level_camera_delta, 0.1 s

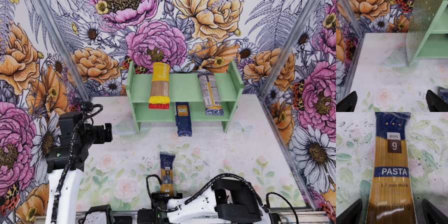R -7 867 259, 1 70 71, 100 0 -1, 82. L -274 589 422, -2 57 82, 100 1 2, 94. Camera 894, 0 77 64, 100 0 0

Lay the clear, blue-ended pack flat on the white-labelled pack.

R498509508500500501499 L500500500
